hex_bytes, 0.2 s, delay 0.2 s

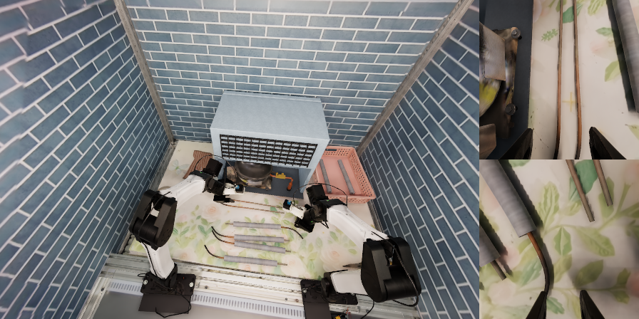R 266 845 335, -25 95 16, 52 -1 86, 31. L -31 808 448, 60 79 11, -14 23 -96, 52. Camera 906, 0 77 64, 100 0 0

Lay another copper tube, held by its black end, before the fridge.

7FF7F28438107FB7CFA678008008008008008006DB
